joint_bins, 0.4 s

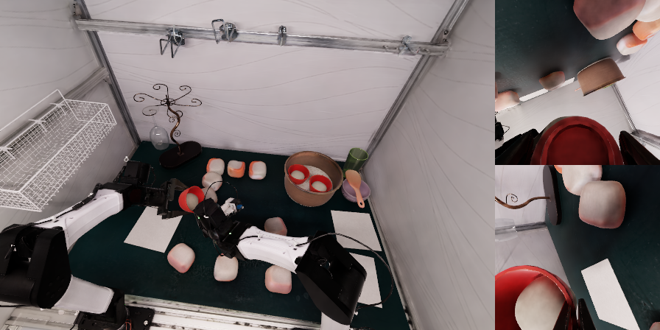R joints 60 105 67 7 17 102, 309 118 145, 68 55 -49, -39 -29 -87, 8. L joints -1 84 54 -26 51 -103, 330 169 156, 33 -79 -52, 91 12 39, 79. Camera -91 -58 804, 69 4 -72, 10 -99 4

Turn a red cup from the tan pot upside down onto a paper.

128 128 128 128 128 128 55 128 128 128 128 128 128 198
